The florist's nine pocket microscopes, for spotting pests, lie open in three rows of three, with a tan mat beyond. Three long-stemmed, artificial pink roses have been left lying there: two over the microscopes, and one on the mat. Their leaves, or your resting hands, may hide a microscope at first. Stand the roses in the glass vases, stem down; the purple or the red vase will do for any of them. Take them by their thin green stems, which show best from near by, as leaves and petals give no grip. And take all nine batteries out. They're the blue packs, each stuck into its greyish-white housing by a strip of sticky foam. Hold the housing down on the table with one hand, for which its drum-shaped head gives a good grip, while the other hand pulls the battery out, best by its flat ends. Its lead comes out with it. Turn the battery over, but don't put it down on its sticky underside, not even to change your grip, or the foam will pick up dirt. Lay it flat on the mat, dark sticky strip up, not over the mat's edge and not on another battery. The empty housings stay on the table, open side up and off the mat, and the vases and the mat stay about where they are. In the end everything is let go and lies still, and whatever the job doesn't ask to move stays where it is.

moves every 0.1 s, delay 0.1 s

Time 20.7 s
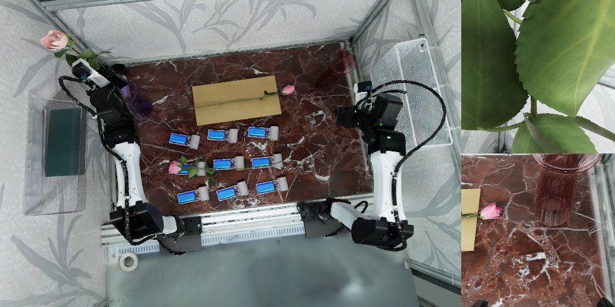C581 R600717327492576565599500511080 L397680349453505588586481547003

L498532507496500496500
L498530507496500496500
L499523505497501497500
L499521503497501497500
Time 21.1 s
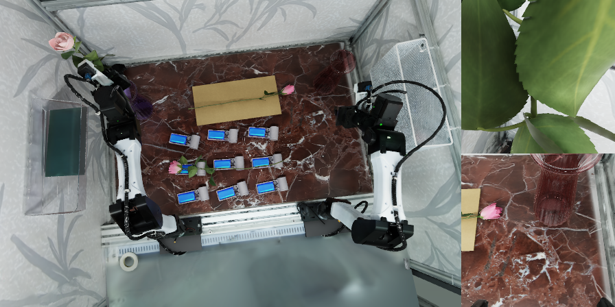C581 R600717327492576565599500511080 L396689352453510588586481548003

L499519502498500498500
L498520502498500498500
L498521503497500498500
L498519502497500498500
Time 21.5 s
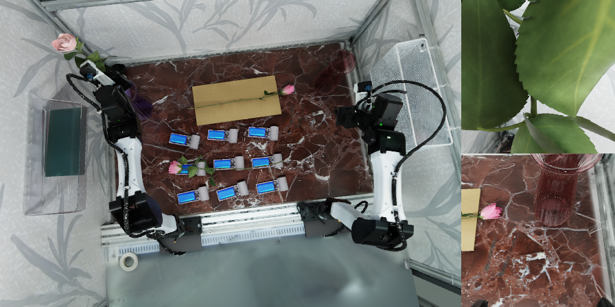C581 R600717327492576565599500511080 L396692353453513587585481549003

L498517502498500498500
L498516501
L498517501498500498500
L498515501
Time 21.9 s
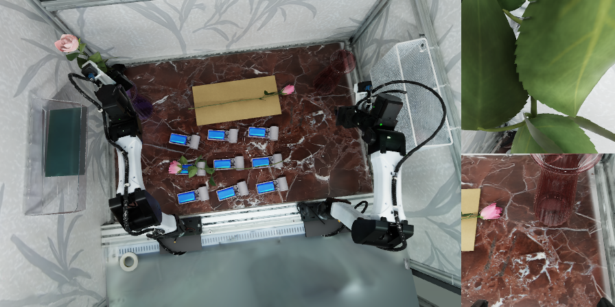C581 R600717327492576565599500511080 L395695354453515587585481549003

L499511500
L499508499
L500507499
L500507499
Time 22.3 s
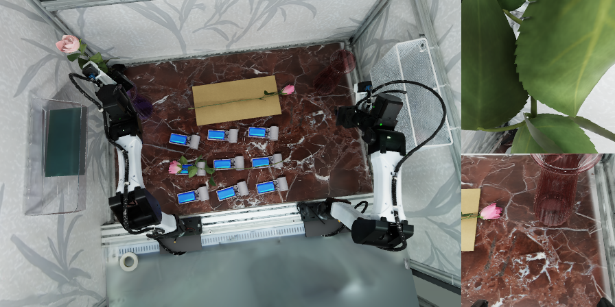C581 R600717327492576565599500511080 L395697354453516587585481550003

L500507499
L500506499
L500503500
L500499500
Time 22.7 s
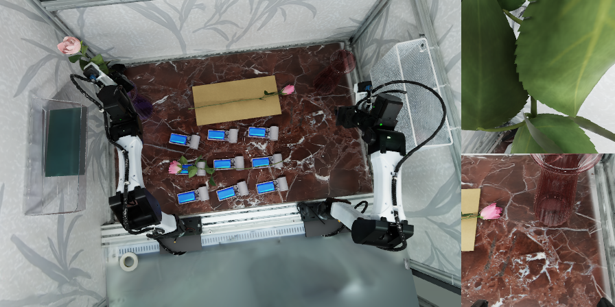C581 R600717327492576565599500511080 L395699353453517586584481550003

L500498500
L500499500
hold
hold
